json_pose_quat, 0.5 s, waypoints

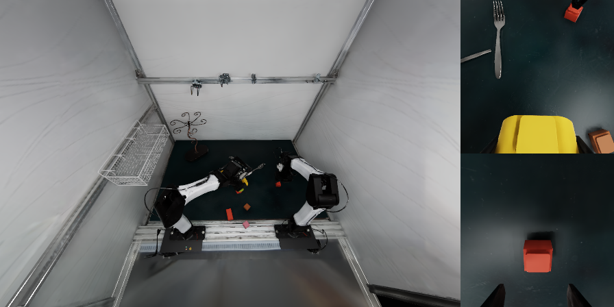R 296 -298 64, 0 1 -100, -4 -100 -1, 55. L 257 -22 136, 28 -57 -77, -89 -45 1, 63. Camera -133 65 886, 64 -1 -77, -2 -100 0
{"right": {"position": [0.296, -0.298, 0.064], "rotation": [0.003, -1.000, 0.021, 0.001], "gripper": 0.055}, "left": {"position": [0.257, -0.022, 0.136], "rotation": [0.181, 0.802, -0.491, 0.288], "gripper": 0.063}}

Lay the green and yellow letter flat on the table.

{"right": {"gripper": 0.056}, "left": {"position": [0.249, 0.032, 0.132], "rotation": [0.070, 0.917, -0.350, 0.180], "gripper": 0.023}}
